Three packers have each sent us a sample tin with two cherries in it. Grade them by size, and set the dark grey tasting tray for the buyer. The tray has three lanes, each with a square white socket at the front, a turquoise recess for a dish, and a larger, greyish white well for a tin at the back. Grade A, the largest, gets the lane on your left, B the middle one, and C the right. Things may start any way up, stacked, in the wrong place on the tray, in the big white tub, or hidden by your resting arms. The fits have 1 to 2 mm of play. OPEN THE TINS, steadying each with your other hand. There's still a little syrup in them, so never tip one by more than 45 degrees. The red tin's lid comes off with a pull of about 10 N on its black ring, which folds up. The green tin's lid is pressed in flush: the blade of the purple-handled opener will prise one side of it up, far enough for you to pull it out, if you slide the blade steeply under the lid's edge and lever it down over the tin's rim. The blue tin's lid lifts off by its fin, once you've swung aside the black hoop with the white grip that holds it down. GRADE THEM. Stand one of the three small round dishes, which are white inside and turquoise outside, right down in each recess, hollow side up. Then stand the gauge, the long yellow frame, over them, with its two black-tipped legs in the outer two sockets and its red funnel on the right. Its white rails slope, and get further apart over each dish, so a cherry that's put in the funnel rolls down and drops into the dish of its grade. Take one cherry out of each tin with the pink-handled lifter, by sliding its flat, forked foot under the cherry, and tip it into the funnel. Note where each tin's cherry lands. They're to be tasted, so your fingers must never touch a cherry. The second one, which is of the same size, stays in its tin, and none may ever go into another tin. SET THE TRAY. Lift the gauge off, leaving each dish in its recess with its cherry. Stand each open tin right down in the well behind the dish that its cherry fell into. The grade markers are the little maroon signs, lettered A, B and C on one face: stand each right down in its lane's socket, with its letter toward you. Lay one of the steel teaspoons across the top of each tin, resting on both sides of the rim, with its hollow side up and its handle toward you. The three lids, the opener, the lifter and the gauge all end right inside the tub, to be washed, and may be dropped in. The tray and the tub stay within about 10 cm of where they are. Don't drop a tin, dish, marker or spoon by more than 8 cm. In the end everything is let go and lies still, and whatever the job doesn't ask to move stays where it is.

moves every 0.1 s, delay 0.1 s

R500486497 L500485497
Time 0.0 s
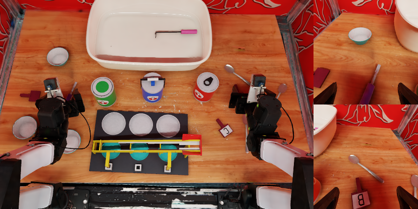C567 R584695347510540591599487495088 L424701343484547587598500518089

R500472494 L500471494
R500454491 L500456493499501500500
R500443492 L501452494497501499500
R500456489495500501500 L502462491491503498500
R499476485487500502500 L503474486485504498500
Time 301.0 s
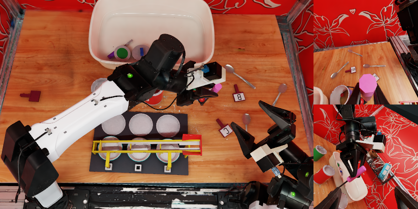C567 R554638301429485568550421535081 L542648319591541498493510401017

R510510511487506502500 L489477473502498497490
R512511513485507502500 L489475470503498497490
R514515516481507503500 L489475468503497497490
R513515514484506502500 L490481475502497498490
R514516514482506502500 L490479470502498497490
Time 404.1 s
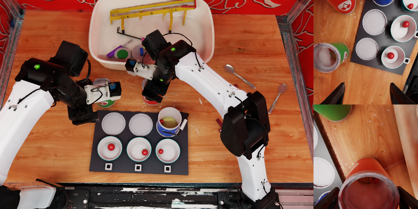C567 R500697346475596509534500594086 L458676317524597505524499403064

R500503500
R500501501
hold
hold
hold
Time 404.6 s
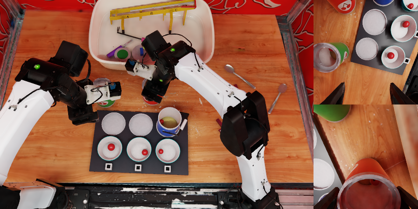C567 R500698346475596509535501594086 L458676317524597505524499403064

hold
hold
R500499500499500500460
R500499500499500500460
R500499500499500500460
R500499500500500500460
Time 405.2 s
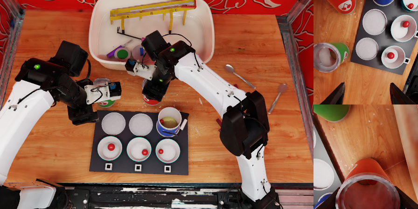C567 R500698346475597509535501594076 L458676317524597505524499403064

R500499500500500500460
R500486499 L491491503503496495500
R500473498 L481483505506492489500
R494463489 L477477505508490486500
R488456481 L482474502509492485500
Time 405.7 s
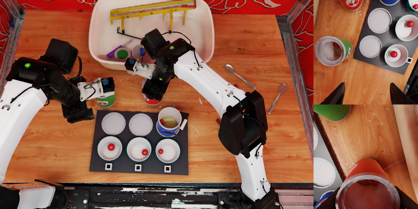C567 R500695346476597507535501594076 L453674319527596509531500405064

R485459475 L490478499508496485500
R481463469 L492481499506496485500
R479466468 L491481500506496485500
R479467468501502501490 L491480499506496485500
R475469469502503502490 L491478499507496485500
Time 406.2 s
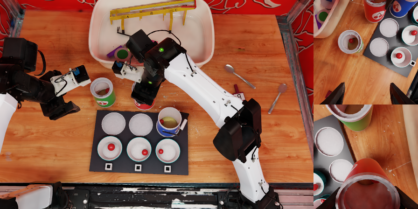C567 R492687336478597505533503594076 L444667322539590522543503410064

R472472471503504503490 L492476499508496485500
R471479472502504503490 L492474500508495485500
R470488474502505502490 L492472500509495485500
R470493480502505502490 L493472501509496486500
R473499485501505501490 L496473500509497487500
